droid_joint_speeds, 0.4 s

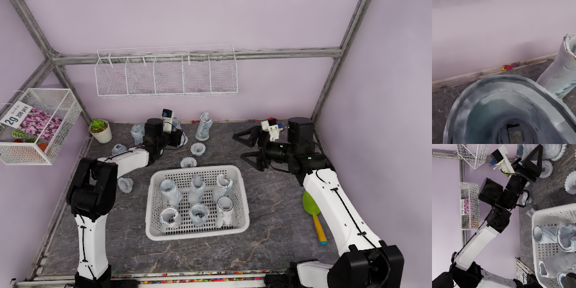R joints 6 74 66 -22 -54 59, 332 -135 320, 43 86 -29, -4 -31 -95, 88. L joints -18 123 84 14 1 0, 585 118 138, 86 -29 -42, -31 -95 1, 58. Camera -116 -50 876, 64 -1 -77, -3 -100 -1

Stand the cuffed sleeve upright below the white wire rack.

[0.00, 0.00, 0.00, 0.00, 0.00, 0.00, 0.00, 0.03, 0.42, 0.52, -0.11, 0.03, 0.01, 0.81]
